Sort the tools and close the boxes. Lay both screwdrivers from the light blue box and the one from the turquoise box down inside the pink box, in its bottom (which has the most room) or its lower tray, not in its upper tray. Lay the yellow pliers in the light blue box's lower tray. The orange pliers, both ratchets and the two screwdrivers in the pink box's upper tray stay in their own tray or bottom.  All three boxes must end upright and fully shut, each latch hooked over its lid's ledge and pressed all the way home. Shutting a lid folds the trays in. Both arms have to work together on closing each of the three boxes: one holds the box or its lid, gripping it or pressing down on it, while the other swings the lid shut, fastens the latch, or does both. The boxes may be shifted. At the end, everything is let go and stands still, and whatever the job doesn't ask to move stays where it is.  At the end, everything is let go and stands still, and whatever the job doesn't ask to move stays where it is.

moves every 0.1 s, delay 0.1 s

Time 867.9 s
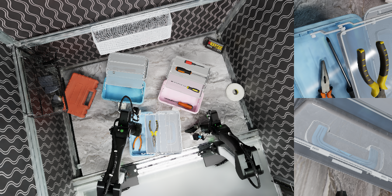C580 R565801250412545488471469591000 L495778254542590510590461480016

L491505473489488499500
L492502478491490499500
L493502480493491500500
L494501481493492500500
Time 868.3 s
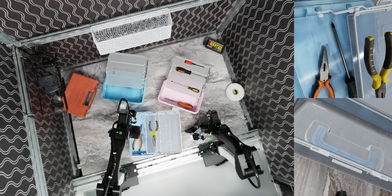C580 R565801250412545488471469591000 L493779249542591507591459491016

L494502481494493500500
L494501482494493500500
L494502484495495500500
L495501484495495500500
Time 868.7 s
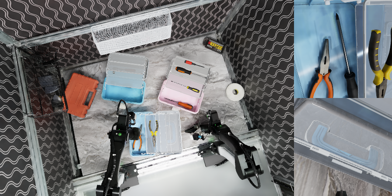C580 R565801250412545488471469591000 L492780247542591505591458498016

L495501484495495500500
L495501485495496500500
L495500487496496500500
L496500489497497500500
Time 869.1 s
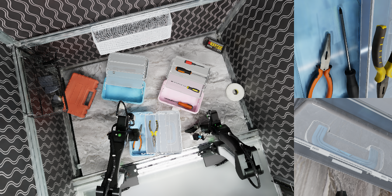C580 R565801250412545488471469591000 L492781245542591504591458502016

L497500490
L497500490
L497499490
L497499492
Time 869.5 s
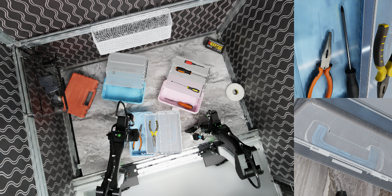C580 R565801250412545488471469591000 L492781244542591503591458504016

L498499495
L499501497
hold
hold
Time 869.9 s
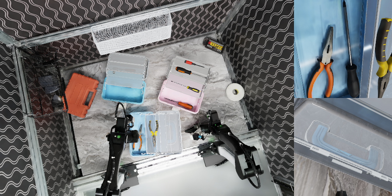C580 R565801250412545488471469591000 L491781242542591502591458505016

hold
hold
L502506501
L505513502
L508521503501501501500
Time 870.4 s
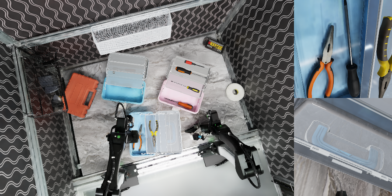C580 R565801250412545488471469591000 L491781242542591502591458506016

L511525506
L512527508503501502500
L511529510503500502500
L510528511503499502500
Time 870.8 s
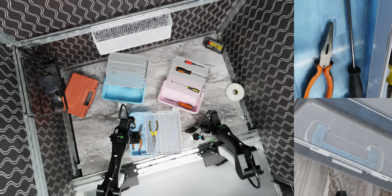C580 R565801250412545488471469591000 L494788240542591501591458506016

L510527511503499502500
L510525511503500502500
L510524511503500502500
L509521511503500501500
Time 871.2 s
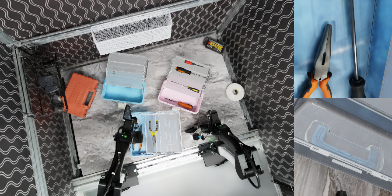C580 R565801250412545488471469591000 L497796241542591501591458506016

L509519510503500499500
L509517509503500498500
L511515508503500496500
L513513507502500494500
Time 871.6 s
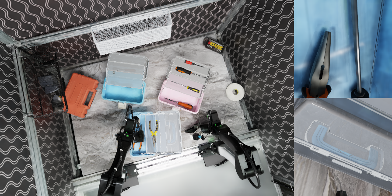C580 R565801250412545488471469591000 L499801242542591502590457506016

L513511506502501493500
L514510506502501492500
L514510505502501491500
L512508505502501490500
